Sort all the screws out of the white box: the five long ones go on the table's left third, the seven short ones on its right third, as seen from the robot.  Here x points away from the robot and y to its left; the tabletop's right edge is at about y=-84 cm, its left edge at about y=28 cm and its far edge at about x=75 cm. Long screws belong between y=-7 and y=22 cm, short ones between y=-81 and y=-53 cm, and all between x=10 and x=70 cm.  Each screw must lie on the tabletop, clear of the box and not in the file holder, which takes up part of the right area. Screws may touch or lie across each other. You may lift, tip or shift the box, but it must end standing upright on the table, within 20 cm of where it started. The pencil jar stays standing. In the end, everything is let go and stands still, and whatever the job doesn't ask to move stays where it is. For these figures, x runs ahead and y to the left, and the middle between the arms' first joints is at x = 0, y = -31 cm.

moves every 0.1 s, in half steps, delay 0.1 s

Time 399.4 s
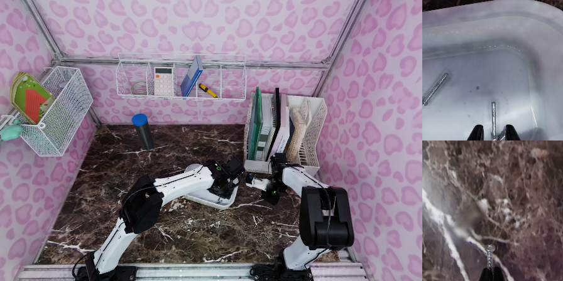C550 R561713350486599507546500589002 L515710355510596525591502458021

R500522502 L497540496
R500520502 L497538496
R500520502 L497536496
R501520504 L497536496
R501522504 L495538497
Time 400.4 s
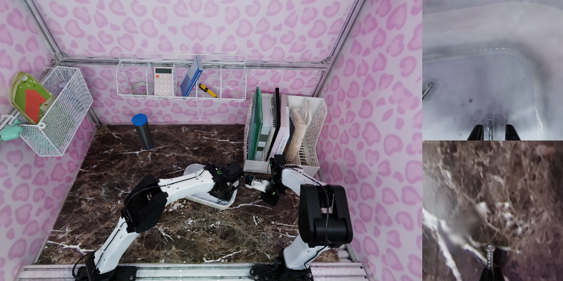C550 R561715350486599507546500589002 L516715355511596526591501458021

R500512502 L493518495
R500510502 L495516495
R500506500 L497510496
L500506498
L498506498
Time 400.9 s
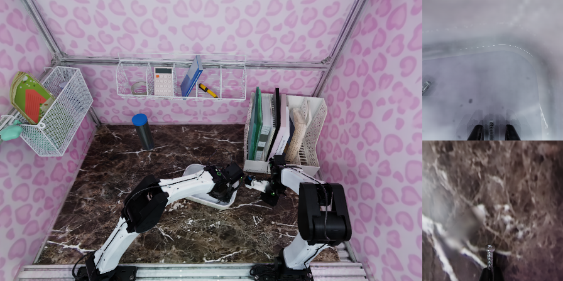C550 R561717350486599506546501589002 L515717355510596525591501458021

L498506498
L498506498
L498506498
L498506498
L498506498
L498506498
L498506498
L498504498
R500500500498502500517 L498504498500500502480
R500500500498502500517 L498504498500500502480
R500500500498502500513 L497506496498500502494
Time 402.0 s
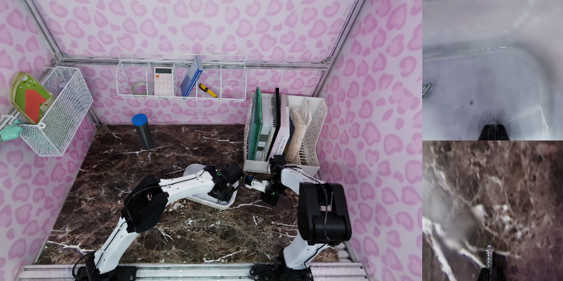C550 R561717350486599507546500589018 L515717356510596526591502459003

L497506494
L497506494
L497506494
R499462496 L497464494
R499422496 L497422494
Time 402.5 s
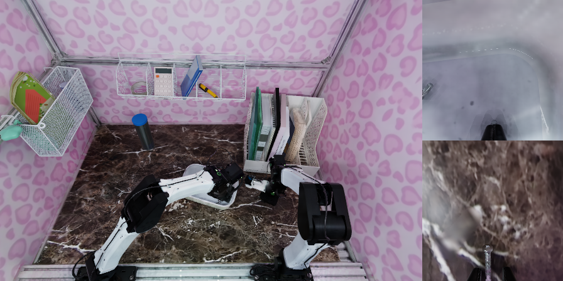C550 R561717350486599505547502588018 L515717356510596526591502459003

R498386502 L499382496
R499362508506500501500 L509350503
R500396500 L509374505505500493499
R500440488 L500414500503500495499
R499478480 L493446495
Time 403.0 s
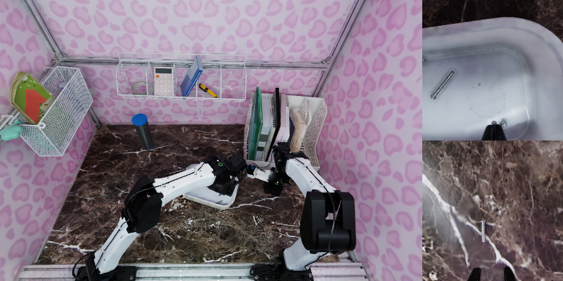C550 R561699351486599506547501588018 L515704355507597524591503459003

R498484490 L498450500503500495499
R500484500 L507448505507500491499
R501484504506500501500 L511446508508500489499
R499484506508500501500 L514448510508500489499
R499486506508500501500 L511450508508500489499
